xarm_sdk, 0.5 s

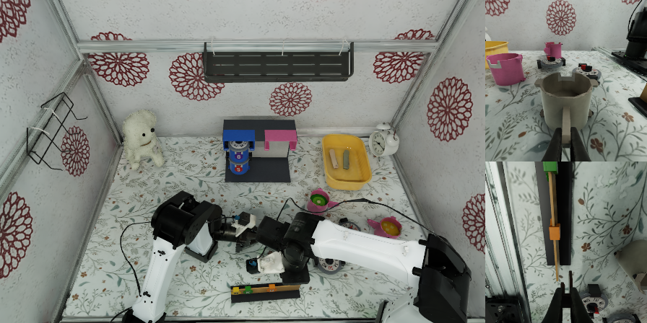R 139 -68 106, 0 -2 -100, 100 4 -1, 11. L 280 -15 36, -10 -99 -7, -99 10 1, 7. Camera -124 62 897, 64 -1 -77, -2 -100 0
right.set_servo_cartesian([139.2, -67.8, 105.6, -179.7, 0.9, 92.1])
right.set_gripper_position(95)
left.set_servo_cartesian([279.5, -15.2, 36.1, 169.5, -85.9, -85.4])
left.set_gripper_position(61)

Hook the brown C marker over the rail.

right.set_servo_cartesian([136.5, -68.3, 101.1, -180.4, 0.2, 93.4])
right.set_gripper_position(0)
left.set_servo_cartesian([279.3, -15.3, 36.2, 169.4, -85.9, -85.3])
left.set_gripper_position(0)
